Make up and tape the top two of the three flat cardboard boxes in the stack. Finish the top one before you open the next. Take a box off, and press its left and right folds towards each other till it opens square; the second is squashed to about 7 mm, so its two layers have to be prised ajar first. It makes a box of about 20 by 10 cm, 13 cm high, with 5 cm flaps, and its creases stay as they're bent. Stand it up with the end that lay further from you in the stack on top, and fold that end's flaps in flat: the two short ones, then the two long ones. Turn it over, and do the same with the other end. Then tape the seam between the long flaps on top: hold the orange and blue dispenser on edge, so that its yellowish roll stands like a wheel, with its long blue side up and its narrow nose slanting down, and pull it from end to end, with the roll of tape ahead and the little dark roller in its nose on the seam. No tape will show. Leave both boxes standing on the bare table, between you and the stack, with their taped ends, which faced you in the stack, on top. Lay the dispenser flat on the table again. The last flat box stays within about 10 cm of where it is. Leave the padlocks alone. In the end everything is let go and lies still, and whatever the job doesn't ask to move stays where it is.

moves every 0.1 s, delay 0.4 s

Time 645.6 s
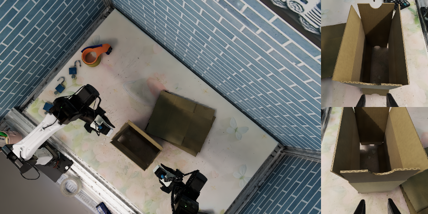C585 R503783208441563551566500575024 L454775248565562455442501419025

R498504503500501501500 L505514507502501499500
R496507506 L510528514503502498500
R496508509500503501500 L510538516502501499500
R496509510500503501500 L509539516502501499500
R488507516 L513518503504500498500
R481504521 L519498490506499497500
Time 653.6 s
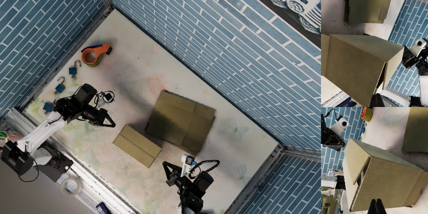C585 R508796212432535565547588501000 L453793252577547457555416506007

R497514495478506540500 L499525494471487507500
R497508494483504532500 L498520494476489505500
R497505494487503525500 L497518494480492504500
R499502495491502518500 L498513496485494503500
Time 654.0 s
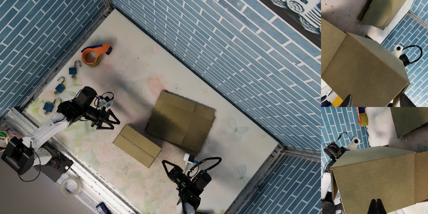C585 R507805212430525567506595471000 L454803252581541459557428540057

R500501496493502513500 L499507498488496502500
R501500497496501510500 L499506497491498502500
R501501496497501508500 L498508495491499503500
R501500496499500506500 L497509494493499503500
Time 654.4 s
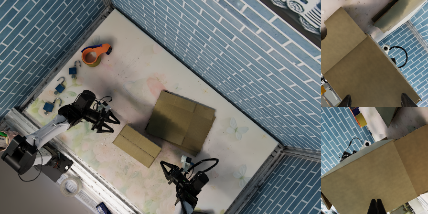C585 R505810210428518567479586454000 L453808251584537460555442560059

R501499496500499505500 L497509495493499502500
R502498497500499505500 L497509495494500502500
R502498497500499505500 L497509494495500502500
R502498497500499504500 L497509495495500502500
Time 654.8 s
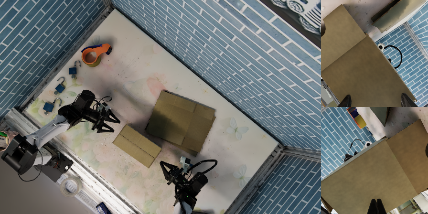C585 R505810210429518568473582450000 L453808251585536460553445564059

R502498497501499504500 L497509495496500502500
R502498498501499503500 L499506497497500501500
R501498499 L500502499
R500498500
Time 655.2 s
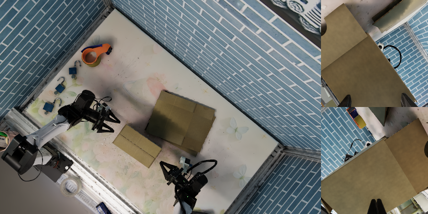C585 R505811210428517568472581449000 L453808251584535460554446565059

hold
hold
hold
hold
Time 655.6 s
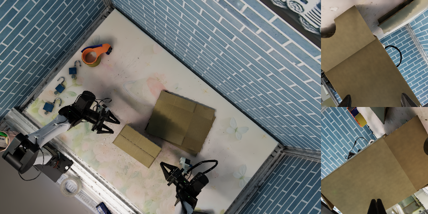C585 R505810209427515567470581449000 L452810250584535459554449567059

R500495507501502498500 L504497499502499500500
R499491513503503495500 L508494498505498499500
R493491516503503495500 L512498493504498500500
R488492516502503496500 L514503489503498501500
R485493513501502497500 L513502489502498501500
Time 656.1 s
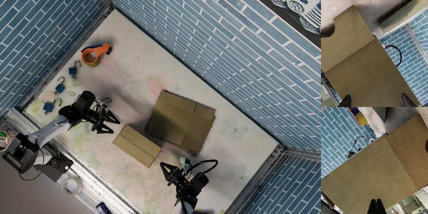C585 R505810209427514567470581450000 L452810250584535459554449567059

R487494510501502498500 L510500492502498500500
R492499507500502499500 L508498497503498500500
R494505506499502500500 L507497499503498499500
R496506504 L505497500504498500500
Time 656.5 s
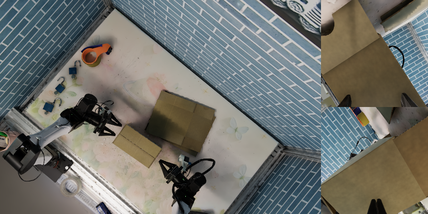C585 R503809212427514567470582451000 L455811246584534457555450568059

R497507503498502500500 L503498501504498500500
R497505502498502499500 L503499501504498500500
R497504502498502499500 L503498502504498500500
R497504502498502499500 L503498502504498500500
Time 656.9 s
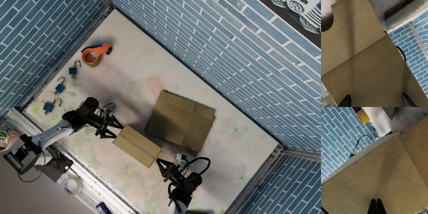C585 R501809214427512567469582451000 L456811244584533457555451568059

R497504502498502499500 L503498502504498500500
R498504502 L502498502504498500500
R500502501 L501498501503499500500
L501498501
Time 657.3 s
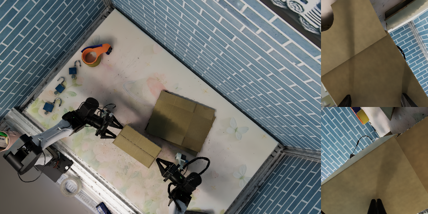C585 R501809214427512567469581451000 L457811244584533457555451568059

hold
hold
hold
hold
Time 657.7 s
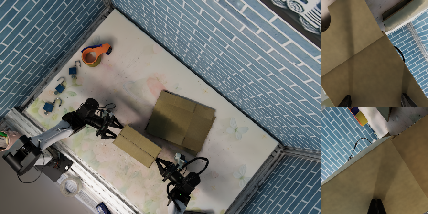C585 R500810214428514568468580449000 L457811244584535459554450568059

R498491502502500499500 L503499499
R496484505504501498500 L506499498500499499500
R493484505504500498500 L508504496499500501500
R490484506504499498500 L509508494498501501500
R491478506507497494500 L510489493503504494500
